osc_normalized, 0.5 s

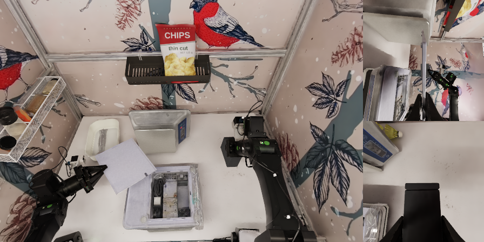R 320 -300 237, 57 12 -81, 7 -99 -10, 45. L 251 211 221, 59 -81 -9, 6 -6 100, 4. Camera -125 -85 900, 67 -1 -74, -3 -100 -1

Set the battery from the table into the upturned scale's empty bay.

[-0.124, 0.335, 0.076, 0.042, -0.034, 0.014, 1.00, 0.000, 0.000, 0.000, 0.000, 0.000, 0.000, 1.00]
